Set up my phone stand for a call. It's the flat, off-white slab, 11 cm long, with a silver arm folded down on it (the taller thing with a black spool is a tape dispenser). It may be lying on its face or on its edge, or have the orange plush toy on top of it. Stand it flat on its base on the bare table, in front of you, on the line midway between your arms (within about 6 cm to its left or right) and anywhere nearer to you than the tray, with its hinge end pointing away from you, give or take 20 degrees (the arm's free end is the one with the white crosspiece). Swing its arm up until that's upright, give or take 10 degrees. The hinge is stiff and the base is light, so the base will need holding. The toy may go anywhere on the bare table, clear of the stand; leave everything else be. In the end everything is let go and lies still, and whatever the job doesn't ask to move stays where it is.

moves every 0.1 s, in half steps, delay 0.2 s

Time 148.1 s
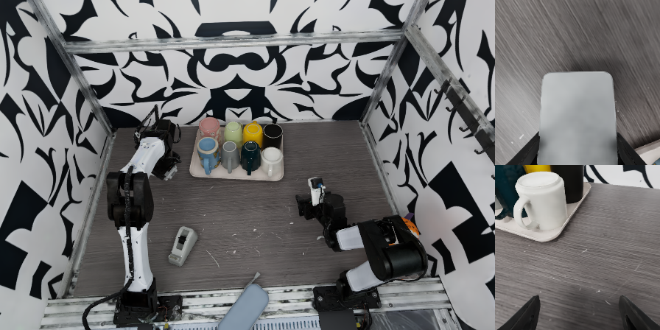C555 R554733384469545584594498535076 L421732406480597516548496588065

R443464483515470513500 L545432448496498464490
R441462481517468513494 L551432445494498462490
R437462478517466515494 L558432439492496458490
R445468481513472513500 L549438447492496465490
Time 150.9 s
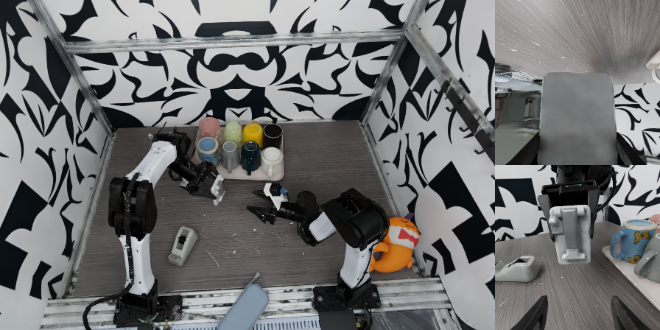C555 R502715368405505531531504595061 L478710374576560477531498595065

R482492499 L529470492487494481490
R480492503 L527470491487494481490
R478492505 L529468492487494481490
R482496505 L526466493489496483490
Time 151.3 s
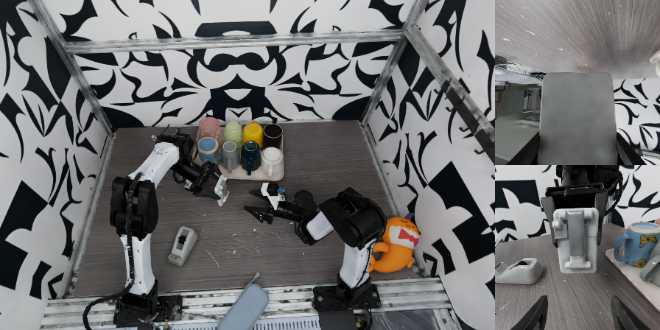C555 R500714368404504528529503596061 L481710374579556476529500596065

R488498507 L522468493489496485490
R494500508 L516470495491496487490
R494498506 L514470497491496487490
R496498506 L512470495493496490490
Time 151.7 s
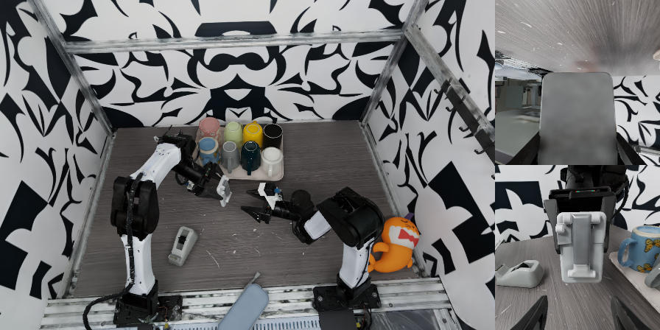C555 R497714368404503527527503596061 L482709373581553475529501596065

R496498506 L512470495493498490490
R496500504 L510474495493498490490
L508476496494498492490
L506482498
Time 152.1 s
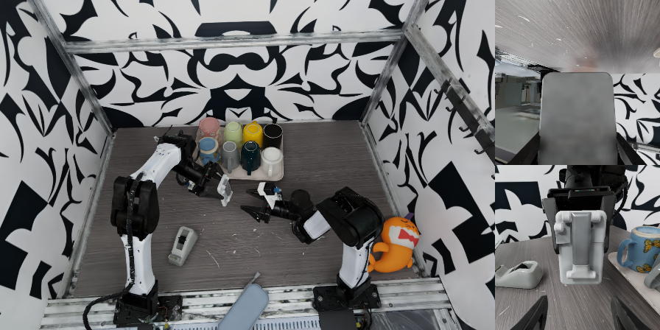C555 R497714368404503528528503596061 L483708373583550475528502596065

R500496502 L502488500
R500496502 L500492500
R500496500 L500496500
hold
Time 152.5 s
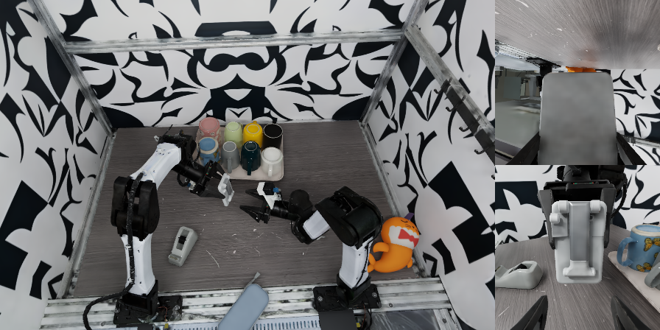C555 R497714368404503528528504596061 L484706373584547475527504596065

hold
hold
hold
hold
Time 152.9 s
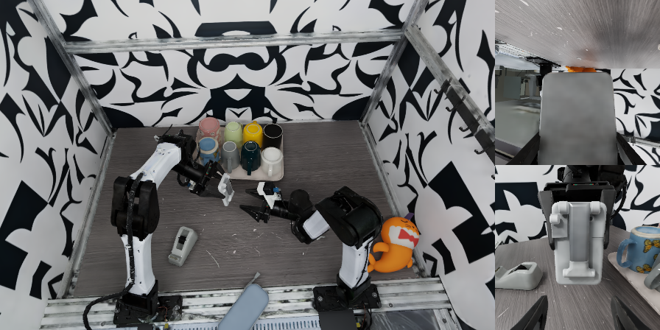C555 R497713368404503528528503596061 L484706373584547475527504596065

R496500502498498500500
R492500502
R482502505496498500500
R474506507492498500500
R463510508490500499500
R463514510490502497500
R473516509490502497500
